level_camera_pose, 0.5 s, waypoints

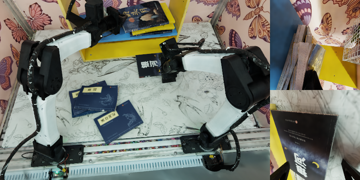R 146 674 496, -9 87 49, 14 50 -85, 93. L -46 494 666, 63 25 74, 16 -97 19, 0. Camera 710, 0 87 49, 100 0 0
R537669374491587549514550415093 L488623416563525574516403519000

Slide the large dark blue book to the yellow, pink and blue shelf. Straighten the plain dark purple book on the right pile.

R536669374491586549514550415094 L481622408563526573516404521000
